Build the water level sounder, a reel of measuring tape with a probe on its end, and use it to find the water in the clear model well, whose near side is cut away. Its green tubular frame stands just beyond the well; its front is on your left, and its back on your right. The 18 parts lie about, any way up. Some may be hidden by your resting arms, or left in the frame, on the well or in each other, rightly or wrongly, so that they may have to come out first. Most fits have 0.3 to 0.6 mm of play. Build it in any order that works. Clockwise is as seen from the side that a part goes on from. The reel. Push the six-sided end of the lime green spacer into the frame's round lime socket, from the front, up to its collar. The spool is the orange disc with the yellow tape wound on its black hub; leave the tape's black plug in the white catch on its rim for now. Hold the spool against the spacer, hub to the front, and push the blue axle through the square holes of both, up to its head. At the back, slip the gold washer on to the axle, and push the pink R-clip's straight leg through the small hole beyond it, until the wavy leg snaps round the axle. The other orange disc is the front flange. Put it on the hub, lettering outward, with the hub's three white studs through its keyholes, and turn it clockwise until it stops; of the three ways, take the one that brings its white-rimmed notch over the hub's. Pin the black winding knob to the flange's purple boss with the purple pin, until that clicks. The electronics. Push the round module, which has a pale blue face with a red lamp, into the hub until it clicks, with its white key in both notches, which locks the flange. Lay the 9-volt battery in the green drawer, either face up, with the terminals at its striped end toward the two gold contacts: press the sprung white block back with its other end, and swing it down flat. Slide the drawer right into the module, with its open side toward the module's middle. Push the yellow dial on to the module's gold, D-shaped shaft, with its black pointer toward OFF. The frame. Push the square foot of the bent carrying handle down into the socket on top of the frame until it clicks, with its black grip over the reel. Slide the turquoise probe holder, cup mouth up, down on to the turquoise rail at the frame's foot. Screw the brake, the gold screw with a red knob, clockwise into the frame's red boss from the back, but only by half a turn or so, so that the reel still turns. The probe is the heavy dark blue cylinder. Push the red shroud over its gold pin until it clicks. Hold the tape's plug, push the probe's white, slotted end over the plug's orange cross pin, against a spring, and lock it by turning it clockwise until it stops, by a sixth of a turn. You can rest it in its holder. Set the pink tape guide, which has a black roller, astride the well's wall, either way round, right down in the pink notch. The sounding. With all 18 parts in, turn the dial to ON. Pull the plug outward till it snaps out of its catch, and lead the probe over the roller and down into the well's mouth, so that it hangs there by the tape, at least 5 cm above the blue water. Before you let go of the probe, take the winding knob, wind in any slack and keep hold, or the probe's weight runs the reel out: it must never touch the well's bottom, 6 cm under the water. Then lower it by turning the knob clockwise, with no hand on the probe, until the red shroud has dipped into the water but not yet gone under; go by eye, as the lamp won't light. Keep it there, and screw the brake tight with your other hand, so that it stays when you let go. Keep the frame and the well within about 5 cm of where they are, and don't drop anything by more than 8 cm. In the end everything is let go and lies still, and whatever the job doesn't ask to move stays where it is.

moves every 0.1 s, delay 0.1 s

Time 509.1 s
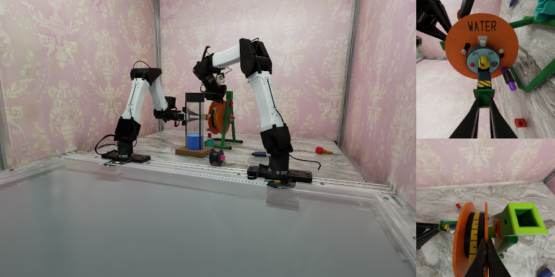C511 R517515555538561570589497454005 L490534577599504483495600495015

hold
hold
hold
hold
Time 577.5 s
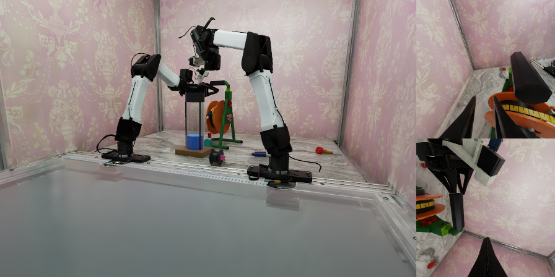C511 R514471556540531586509405530000 L513499578598506479478522405029

R511535509483500528500
R506534508486500520500
R502533507490500512500
R498527505493500506500
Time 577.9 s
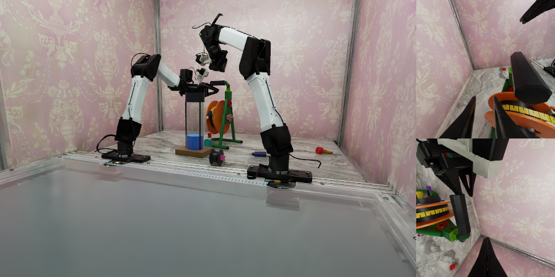C511 R519477559530550581532414541000 L513499578598506479478522405029

R497520504496500504500
R497508503499501503500
R499505503500501503500
R500501503501502503500
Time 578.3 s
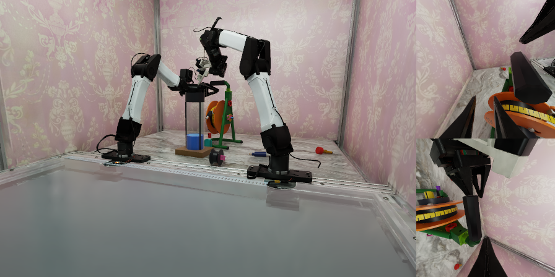C511 R518482559528555579532417546000 L513499578598506479478522405029

R500501503501502503500
R501501503
R501501503
R501501503
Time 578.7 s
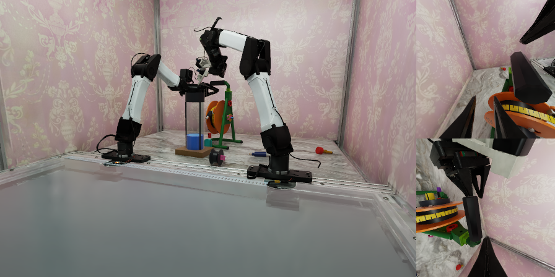C511 R517483559528555579535418545000 L513499578598506479478522405029

R501501502
R500501502
hold
hold
hold
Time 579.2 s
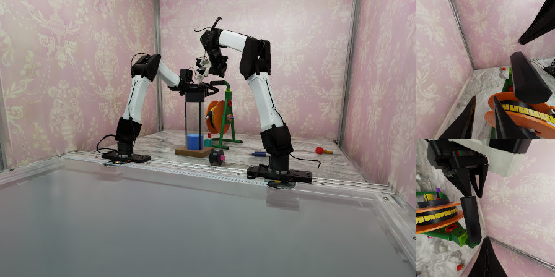C511 R518483560528555579536418545000 L513499578598506479478522405029

hold
hold
hold
R502503500500500499500
R504507501500501498500
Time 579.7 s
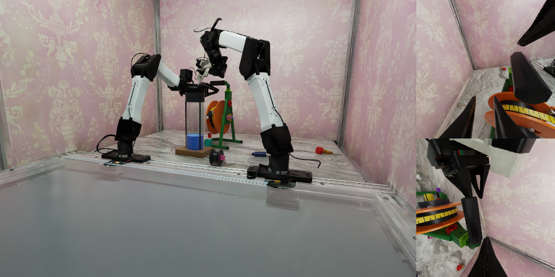C511 R518483560528555579536418545000 L513499578598506479478522405029

R503512500
R503513498498500498500
R504510495498500498500
R505515492495499497500
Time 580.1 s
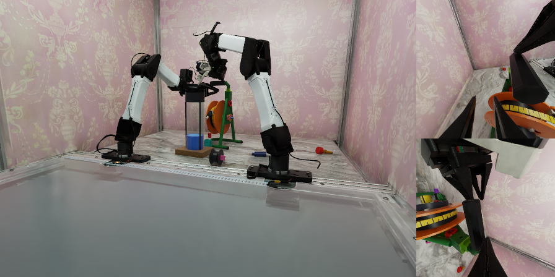C511 R518486562529554579536417543000 L513499578598506479478522405029

R506519491492499495500
R506524490490499494500
R507528490489499493500
R508531489488499493500
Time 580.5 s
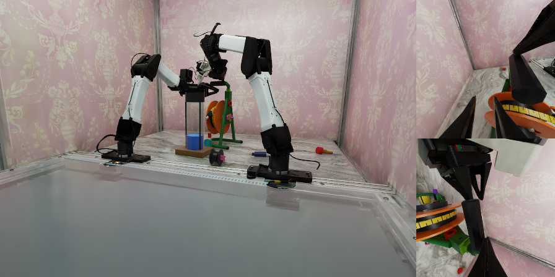C511 R518486562529553579536417542000 L513499578598506479478522405029

R507534488487499493500
R506536488485498492500
R505536488485498492500
R504537488484498492500
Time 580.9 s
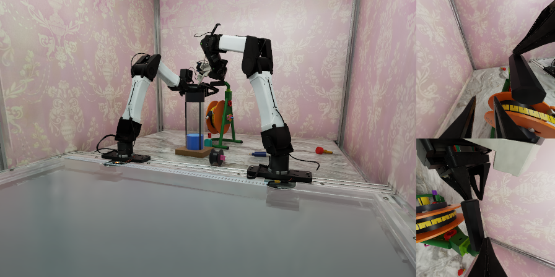C511 R518486562529552580537417541000 L513499578598506479478522405029

R504530489487498493500
R504523490490498495500
R503514492493499496500
R502505493496499497500
R502498493496499497500
R502491493496499497500
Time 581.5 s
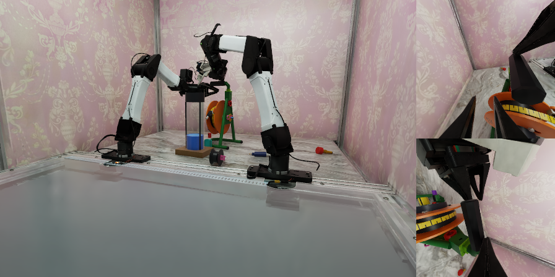C511 R518486562529552580537417541000 L513499578598506479478522405029

R502492493496499497500
R502498494496499497500
R502507493495499497500
R501508494495499497500
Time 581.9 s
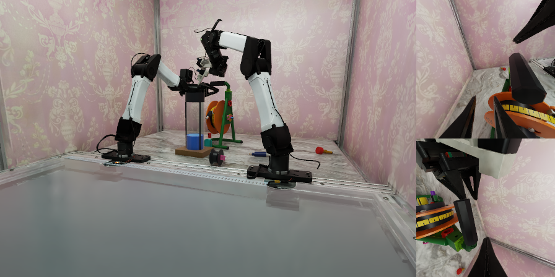C511 R518482562529552580537417540000 L513499578598506479478522405029

R501507495496499497500
R501506496496499497500
R500505497497499498500
R500504497498499498500
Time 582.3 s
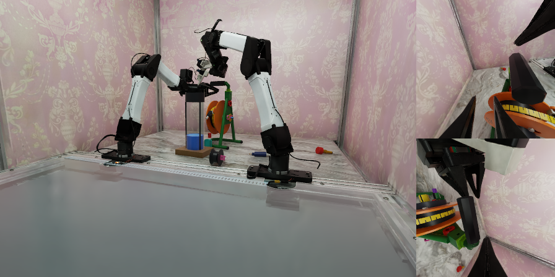C511 R519483561529554579536417543000 L513499578598506479478522405029

R499502499
hold
hold
hold
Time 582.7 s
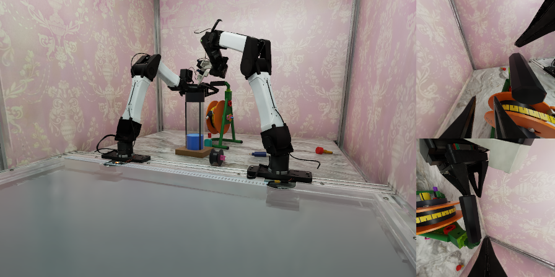C511 R519483560530554579535417544000 L513499578598506479478522405029

hold
hold
hold
hold
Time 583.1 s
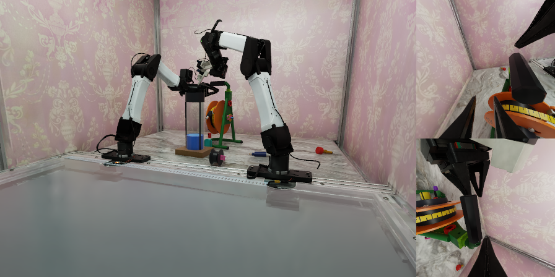C511 R519484560530554579535417544000 L513499578598506479478522405029

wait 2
R502504500500500501500
R503509501499499501500
R502509501
R502508498498498502500
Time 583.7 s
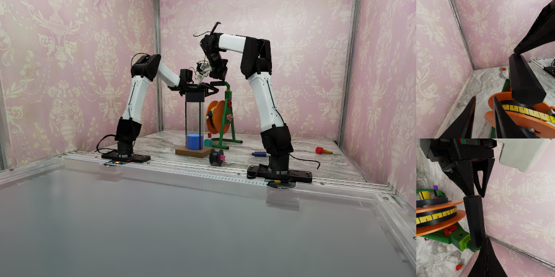C511 R519486561530554578534417544000 L513499578598506479478522405029

R502514497495498500500
R503521496492499498500
R505528494489499497500
R506534492486499495500
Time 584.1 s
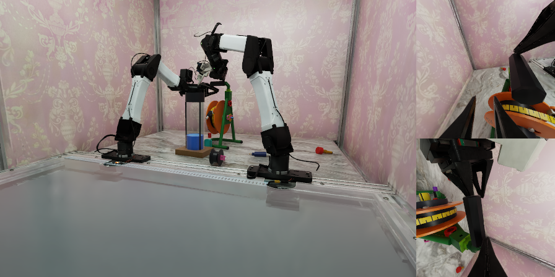C511 R519486561530553579535417543000 L513499578598506479478522405029

R508542490483499494500
R510550488480499492500
R512548489481500492500
R510540490483500494500
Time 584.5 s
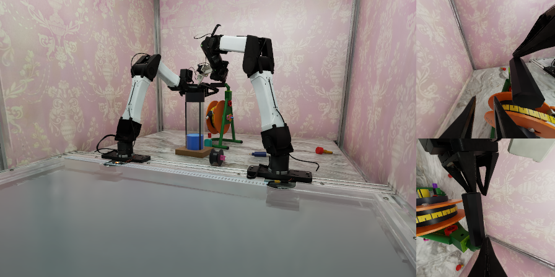C511 R520488561531554578533417544000 L513499578598506479478522405029

R508541491483499494500
R507542491482499494500
R504543491482498495500
R502544491482497495500
R502544490481497495500
R502544489481497495500
R505542489482498494500
R507541489482499494500
R509540490482499494500
R510540490483500493500
R509541491482499494500
R507542492482499494500
R504543491482498495500
R501544491482497495500
R502544490481497495500
R502544489481497495500
R502534492485498496500
R501524495490498498500
R500515497493498500500
R498506499497498502500
R497497499498498502500
R498487500499498503500
R498488500499498503500
R499492500
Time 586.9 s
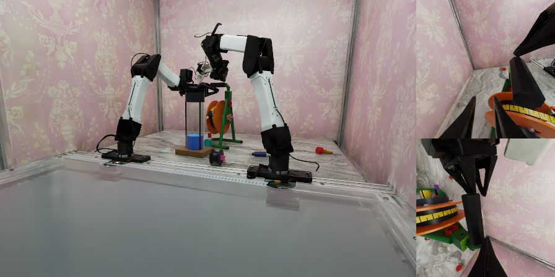C511 R519487561529555579534417545000 L513499578598506479478522405029

R501498499
hold
R501498501
R501497501
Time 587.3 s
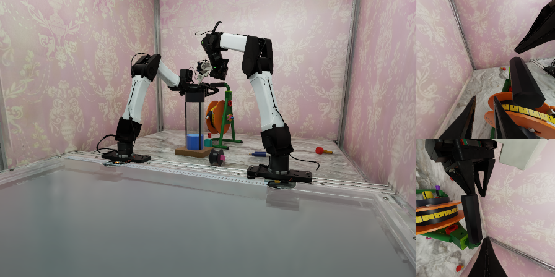C511 R519486560528556578534418546000 L513499578598506479478522405029

R500497501
R500497501
hold
hold
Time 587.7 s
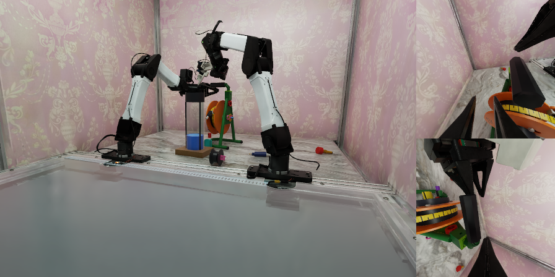C511 R519485560528556578535418546000 L513499578598506479478522405029

hold
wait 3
R504492499 L491498506
R507484497 L482496511
R514475495501502501500 L472491517502499500500
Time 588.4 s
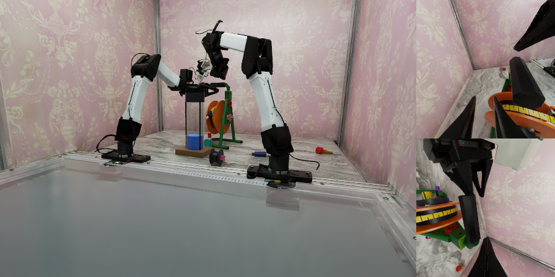C511 R519484561528556578535418545000 L512499578597506479478521405029

R520472492500503501500 L464486524503499500500
R536486489500511506540 L483471520513493502500
R548502487500519512540 L505461512522488504500
R560519484500527517535 L519456498529483508511
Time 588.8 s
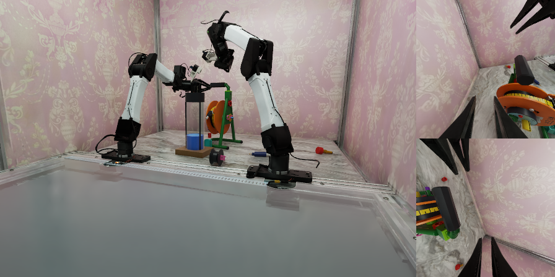C511 R527476560530554579542418540027 L503493587599508486484529406029

R565517480505532521511 L522450487533480511511
R564515477510534523506 L509449470537481516506
R562514477514535523500 L495452461539482521500
R558518480516535522500 L480478452534487528500
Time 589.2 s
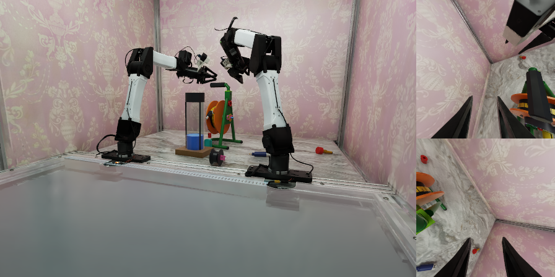C511 R548486556545562565565428525050 L511479581598519504493556418040

R556523483517535520500 L472503449529491534500
R553528483518535518500 L469532461520493540500
R551530482518534516500 L470550473515494544500
R549531481520533514500 L483548490509495534500
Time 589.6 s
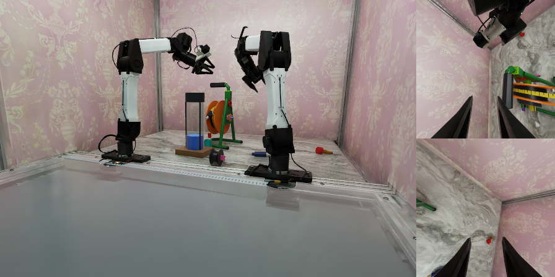C511 R567499550555566551579439493050 L506475565588542520479574436040

R548531480520533512500 L495540500505496523500
R546532478521532511500 L499524505503497512500
R544532478521532509500 L501514506502498506500
R543534475522532508500 L501507504501499503500
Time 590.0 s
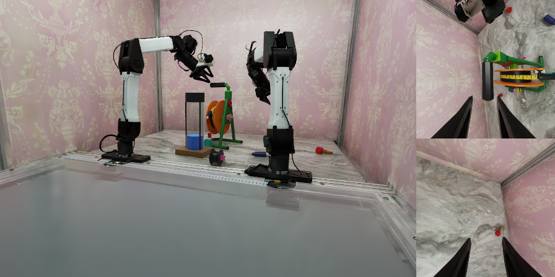C511 R583514542562568539578452461050 L503485563576560525464571440040

R541534474522531506500 L501504502
R539535471522531505500 L502504501
R538535471523531504500 L502504501
R536535469523531503500 L502503500
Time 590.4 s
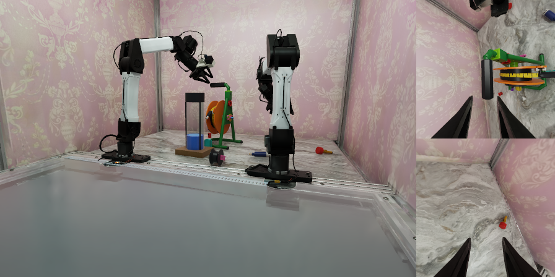C511 R597532532567570526563466430050 L503486564575561526463571440040

R535536467524531502500 L502502500
R533536464524531501500
R531535463525532500500
R529532465525530498500
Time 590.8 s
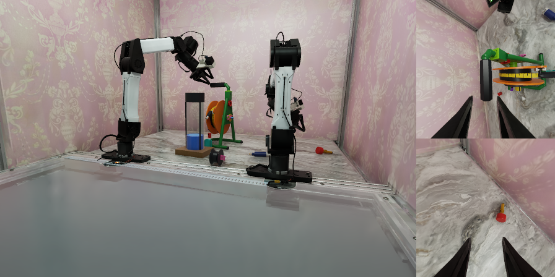C511 R606547521569571516542479412050 L503487564575561526463571440040

R529531469524528497500
R527524481518519496500
R526518493512511496500
R517509501507505496500
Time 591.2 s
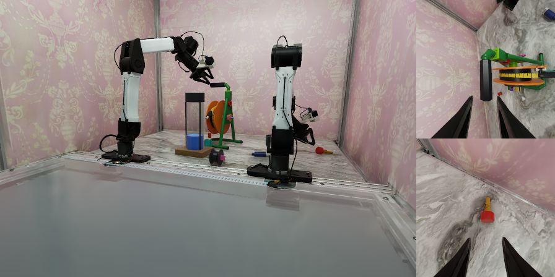C511 R614558511572569510518496402050 L503487564575561526463571440040

R508504501504502497500
R501502499
R499503496
R499504495
